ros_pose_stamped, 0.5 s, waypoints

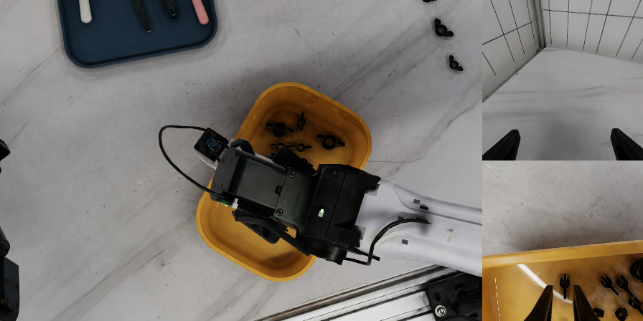R 224 -24 34, 29 23 -93, 61 -79 -1, 23. L 395 349 99, 89 33 -32, 35 -94 3, 92. Camera 156 8 772, 14 -3 -99, -29 -96 -1
right_pose: {position: {x: 0.2236, y: -0.0244, z: 0.0338}, orientation: {x: -0.930, y: -0.317, z: -0.177, w: 0.064}}
right_gripper: {position: 0.0229}
left_pose: {position: {x: 0.3950, y: 0.3486, z: 0.0992}, orientation: {x: -0.799, y: -0.154, z: -0.574, w: 0.093}}
left_gripper: {position: 0.0916}

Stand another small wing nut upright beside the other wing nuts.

right_pose: {position: {x: 0.2196, y: -0.0302, z: 0.0238}, orientation: {x: -0.932, y: -0.319, z: -0.161, w: 0.058}}
right_gripper: {position: 0.0235}
left_pose: {position: {x: 0.3951, y: 0.3487, z: 0.0995}, orientation: {x: -0.798, y: -0.154, z: -0.575, w: 0.093}}
